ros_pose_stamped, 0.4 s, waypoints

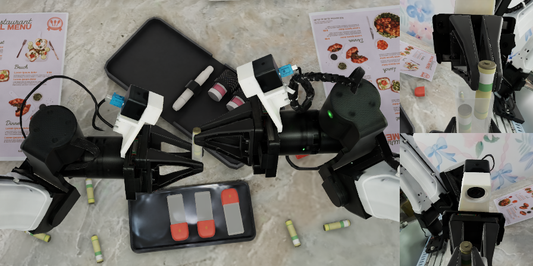R 245 -14 215, -4 100 0, 90 3 -43, 9. L 227 2 167, -3 -100 -1, -89 2 45, 25. Camera 3 -4 850, 36 0 -93, 0 -100 0
right_pose: {position: {x: 0.2446, y: -0.0140, z: 0.2152}, orientation: {x: -0.591, y: -0.390, z: -0.368, w: 0.603}}
right_gripper: {position: 0.0093}
left_pose: {position: {x: 0.2272, y: 0.0020, z: 0.1668}, orientation: {x: 0.601, y: -0.382, z: 0.361, w: 0.603}}
left_gripper: {position: 0.0252}

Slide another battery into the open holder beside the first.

right_pose: {position: {x: 0.2474, y: -0.0163, z: 0.2104}, orientation: {x: -0.598, y: -0.372, z: -0.377, w: 0.602}}
right_gripper: {position: 0.0000}
left_pose: {position: {x: 0.2308, y: -0.0001, z: 0.1661}, orientation: {x: 0.602, y: -0.379, z: 0.370, w: 0.598}}
left_gripper: {position: 0.0000}
